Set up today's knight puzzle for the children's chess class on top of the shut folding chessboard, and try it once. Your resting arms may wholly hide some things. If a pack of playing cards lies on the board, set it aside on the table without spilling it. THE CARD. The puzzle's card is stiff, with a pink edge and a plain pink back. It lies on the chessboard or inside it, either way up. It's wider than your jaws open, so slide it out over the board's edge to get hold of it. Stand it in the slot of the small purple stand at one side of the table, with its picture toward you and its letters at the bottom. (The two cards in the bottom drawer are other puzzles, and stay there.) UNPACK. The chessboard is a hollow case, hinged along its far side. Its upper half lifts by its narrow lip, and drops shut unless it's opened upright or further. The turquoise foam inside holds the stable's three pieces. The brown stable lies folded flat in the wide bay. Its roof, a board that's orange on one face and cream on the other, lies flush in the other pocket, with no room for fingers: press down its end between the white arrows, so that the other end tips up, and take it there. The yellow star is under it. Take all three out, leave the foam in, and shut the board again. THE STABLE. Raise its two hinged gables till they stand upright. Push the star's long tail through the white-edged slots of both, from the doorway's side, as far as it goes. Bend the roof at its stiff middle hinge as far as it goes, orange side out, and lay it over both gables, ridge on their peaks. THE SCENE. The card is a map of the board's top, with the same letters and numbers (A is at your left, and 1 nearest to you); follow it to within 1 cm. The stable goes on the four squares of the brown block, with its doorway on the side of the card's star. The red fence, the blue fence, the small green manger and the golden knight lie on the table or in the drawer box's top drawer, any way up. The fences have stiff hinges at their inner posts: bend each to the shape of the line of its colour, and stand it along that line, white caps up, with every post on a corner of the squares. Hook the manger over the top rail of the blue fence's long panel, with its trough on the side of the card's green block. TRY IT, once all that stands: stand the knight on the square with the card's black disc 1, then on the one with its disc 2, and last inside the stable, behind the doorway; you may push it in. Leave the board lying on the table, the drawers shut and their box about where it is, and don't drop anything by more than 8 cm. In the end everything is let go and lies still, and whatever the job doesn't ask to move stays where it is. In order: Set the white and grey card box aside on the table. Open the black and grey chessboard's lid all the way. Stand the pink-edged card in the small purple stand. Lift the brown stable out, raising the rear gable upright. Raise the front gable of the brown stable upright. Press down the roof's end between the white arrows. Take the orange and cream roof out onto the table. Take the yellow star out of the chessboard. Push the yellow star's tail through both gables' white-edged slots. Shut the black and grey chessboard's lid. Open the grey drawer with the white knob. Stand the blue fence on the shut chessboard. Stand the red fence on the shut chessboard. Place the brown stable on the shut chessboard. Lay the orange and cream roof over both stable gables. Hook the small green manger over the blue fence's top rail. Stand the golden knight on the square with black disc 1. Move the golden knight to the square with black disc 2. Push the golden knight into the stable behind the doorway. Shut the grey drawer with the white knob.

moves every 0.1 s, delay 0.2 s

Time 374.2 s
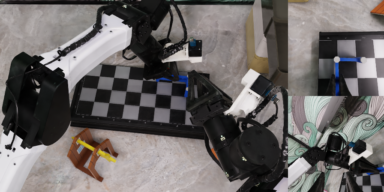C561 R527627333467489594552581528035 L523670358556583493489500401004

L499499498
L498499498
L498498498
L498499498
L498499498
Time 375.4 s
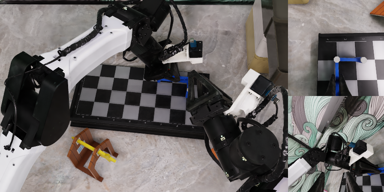C561 R527627333467489594552581528035 L524670357556582493488500401007

L502496503
L503496505502500497500
L503495505502500497500
L503489505502500497500
L502483504
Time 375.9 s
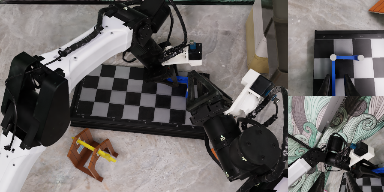C561 R527627333467489594552581528034 L523671356555583492489498401021

L502473504502500497500
L502467502502500497500
L491460498502499498500
L479456493501498500500
L461461485500496503500
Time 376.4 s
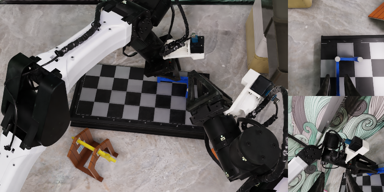C561 R527627333467489594552581528034 L524664357556582495489501401021

L445470480500495505500
L429486477498493509500
L424496479499493510500
L424503479500493511506
L424506477501494511506
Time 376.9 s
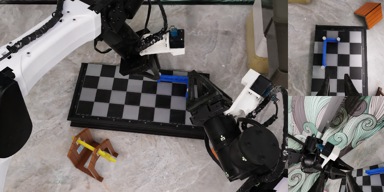C561 R527627333467489594552581528034 L504652348551586496495498400021

L425507477501494511505
L425507477502494511500
L424510477501494512500
L423513475500495512500
L423515473499495513500
